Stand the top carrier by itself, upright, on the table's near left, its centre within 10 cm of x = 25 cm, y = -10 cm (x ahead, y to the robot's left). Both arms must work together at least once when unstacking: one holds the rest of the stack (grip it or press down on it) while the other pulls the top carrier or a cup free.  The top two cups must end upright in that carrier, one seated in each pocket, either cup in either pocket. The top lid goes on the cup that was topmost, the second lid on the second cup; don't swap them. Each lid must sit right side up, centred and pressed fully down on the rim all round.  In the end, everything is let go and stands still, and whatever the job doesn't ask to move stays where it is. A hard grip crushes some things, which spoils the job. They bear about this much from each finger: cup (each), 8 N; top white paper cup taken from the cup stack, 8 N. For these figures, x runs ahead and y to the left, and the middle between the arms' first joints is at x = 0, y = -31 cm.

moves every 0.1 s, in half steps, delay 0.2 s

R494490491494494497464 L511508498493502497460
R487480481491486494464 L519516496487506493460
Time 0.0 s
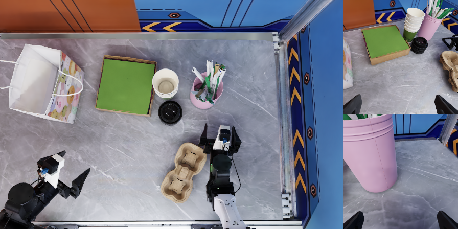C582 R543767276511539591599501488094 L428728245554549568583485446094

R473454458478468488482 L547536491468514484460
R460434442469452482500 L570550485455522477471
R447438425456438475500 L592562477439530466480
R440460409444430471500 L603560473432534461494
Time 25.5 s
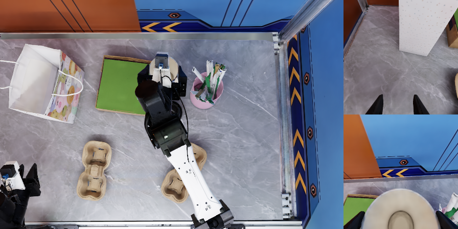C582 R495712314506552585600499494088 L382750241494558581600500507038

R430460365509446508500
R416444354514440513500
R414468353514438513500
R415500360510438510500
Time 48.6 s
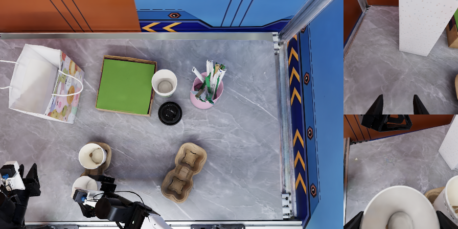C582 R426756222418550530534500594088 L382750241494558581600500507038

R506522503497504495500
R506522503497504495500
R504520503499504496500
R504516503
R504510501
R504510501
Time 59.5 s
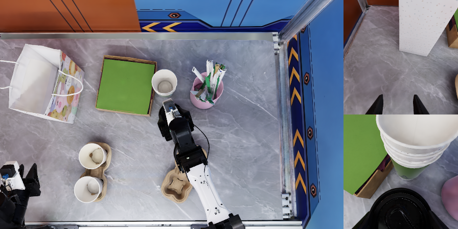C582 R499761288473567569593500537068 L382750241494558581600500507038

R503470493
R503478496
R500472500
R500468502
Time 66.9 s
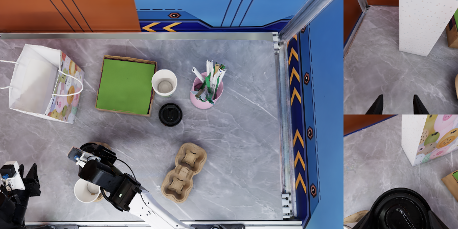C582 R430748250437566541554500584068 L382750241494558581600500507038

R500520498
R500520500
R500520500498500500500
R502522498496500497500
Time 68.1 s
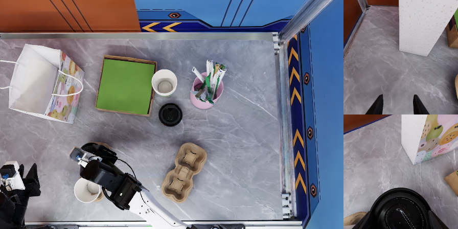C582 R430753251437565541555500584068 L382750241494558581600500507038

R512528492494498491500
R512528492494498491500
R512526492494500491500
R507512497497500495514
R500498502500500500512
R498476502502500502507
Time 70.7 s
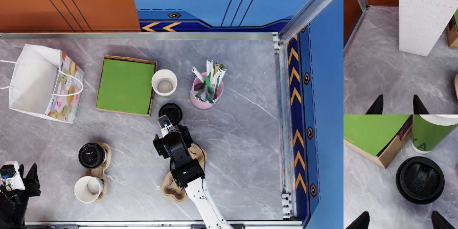C582 R499768273475576560592500539079 L382750241494558581600500507038

R498444540526502511500
R493444535524500511500
R492446531523500508500
R494448531521500508500
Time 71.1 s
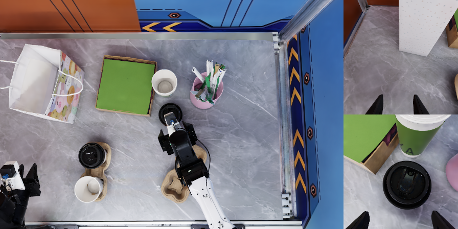C582 R501767276475573564593500537079 L382750241494558581600500507038

R494448529521500508500
R495450528519500508500
R492456521515500507500
R493462515513500507500
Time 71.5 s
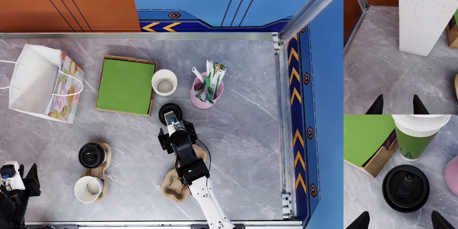C582 R501766277474571566593499537079 L382750241494558581600500507038

R494468511509500506500
R494476509507500503500
R497486506
R497494504
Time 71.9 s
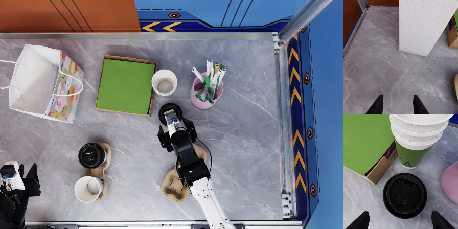C582 R500762279473567569593500537079 L382750241494558581600500507038

hold
hold
hold
hold
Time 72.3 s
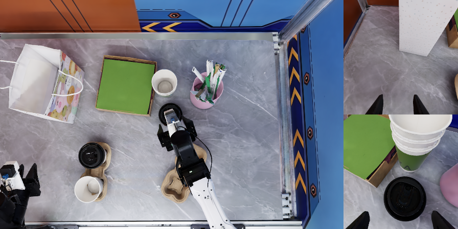C582 R500761280472565570593500537079 L382750241494558581600500507038

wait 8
R500510510
R498520520
R495534538
R494550552
R497552546
R497542538
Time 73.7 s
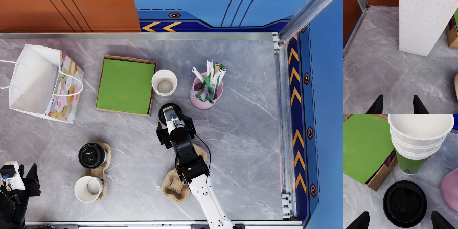C582 R499762283472566570593500537079 L382750241494558581600500507038

R496530524
R494526519
R497528514
R498532510
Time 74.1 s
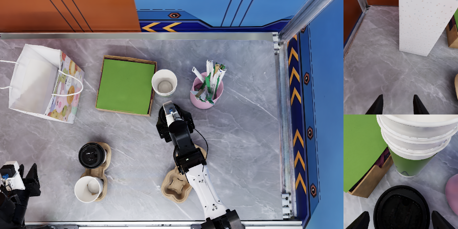C582 R498769288473567570593500536079 L382750241494558581600500507038

R501530506
R502528502
R502526498
R505526497
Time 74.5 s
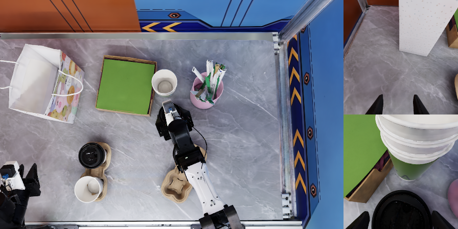C582 R498770289473565571593500536079 L382750241494558581600500507038

R505528497
R505526495
R503522493
R501514492
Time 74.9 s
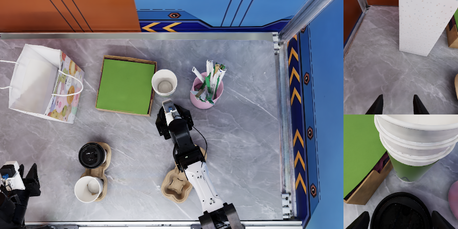C582 R498771290472565571593500536079 L382750241494558581600500507038

R501506496
hold
hold
R500500498498500500484
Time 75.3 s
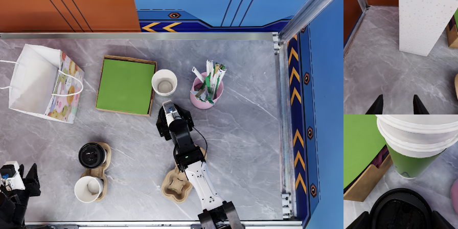C582 R498773289472566570593500537079 L382750241494558581600500507038

R500500500498500500484
R500500498498500500492
hold
R500490500
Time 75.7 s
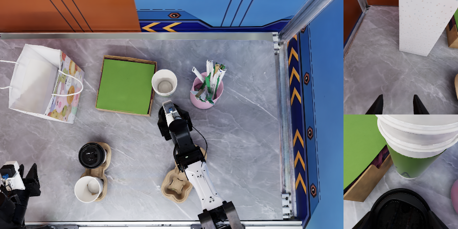C582 R498773289472565570593500537068 L382750241494558581600500507038

R500478502
R500460500498500500506
R502444498
R506418489
R507390483
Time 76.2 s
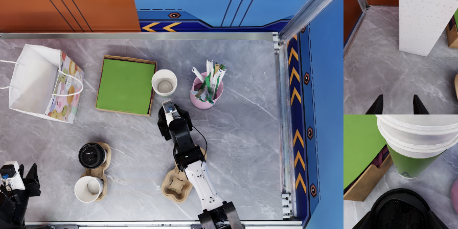C582 R498772289473567569593500537068 L382750241494558581600500507038

R505390485507500503500
R504406489507500503500
R504442491
R501468494
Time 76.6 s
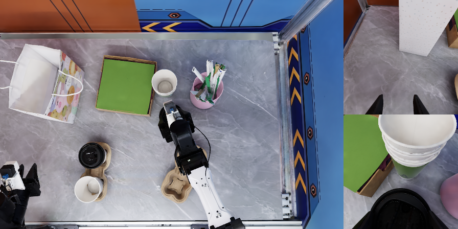C582 R499761287472567569593500537068 L382750241494558581600500507038

R500474498
R499468504
R499464506506500503500
R497464506506500503500
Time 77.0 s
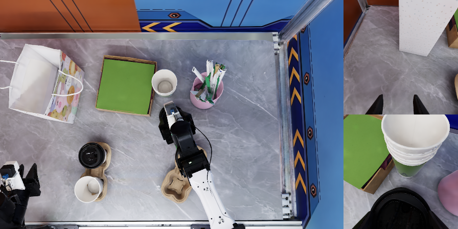C582 R500760285473568568593500537068 L382750241494558581600500507038

R497466506507500503500
R497472506506500501500
R499484504
R500494502
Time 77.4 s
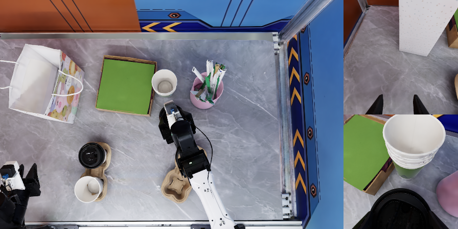C582 R500757286472567569593500537068 L382750241494558581600500507038

hold
R500506498
hold
hold
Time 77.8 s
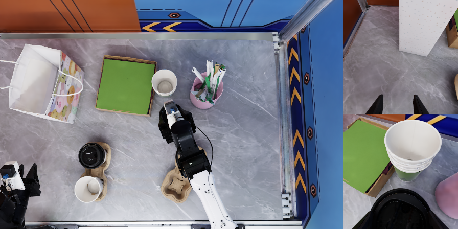C582 R499755286472566570593500537068 L382750241494558581600500507038

R490498488500496500500
R480494476500492500500
R453482446500482500500
R428474419500472500500
R404474392498462500500
R399480379494458497500
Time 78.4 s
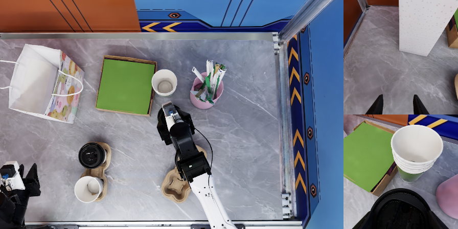C582 R496751283469564570591500541068 L382750241494558581600500507038

R400490373491456496500
R400498371491456494500
R402504371491456494500
R402508373491458494500
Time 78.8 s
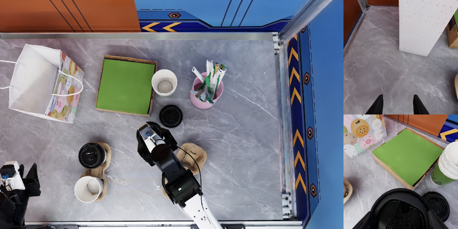C582 R479743266453562563580499560068 L382750241494558581600500507038

R402512375493458495500
R399512377495458495500
R400508383496460497500
R401506391498462500500
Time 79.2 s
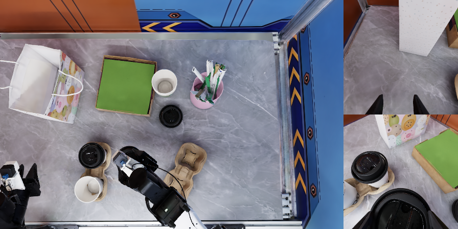C582 R462742245441565548562499578068 L382750241494558581600500507038

R411510410498468500500
R421518424496472497500
R441516448498480498500
R454508463498486500500
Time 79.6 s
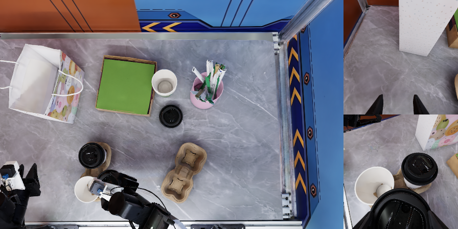C582 R447742227432565533544499590068 L382750241494558581600500507038

R471506480500492502500
R480506490
R485508495
R485508495
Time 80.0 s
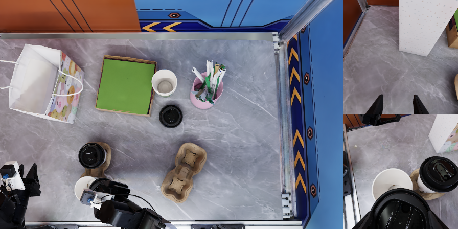C582 R442743221431566529538499593068 L382750241494558581600500507038

R484508497
R487508495
R490504498
R494498499
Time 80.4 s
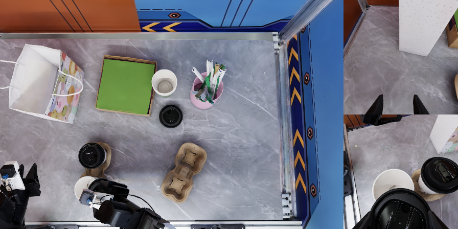C582 R441744221430566528537499593068 L382750241494558581600500507038

R496496499
hold
hold
hold
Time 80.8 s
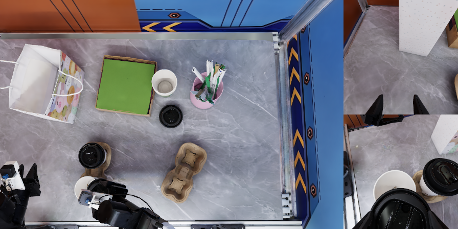C582 R440744221430566528536500593068 L382750241494558581600500507038

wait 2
R487502502
R475504503
R454506507
R439508511
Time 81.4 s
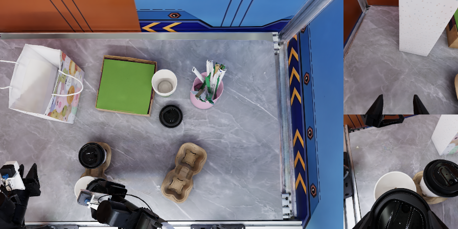C582 R439743221430565527536500593068 L382750241494558581600500507038

R442510513
R455510514
R480516510
R494518509
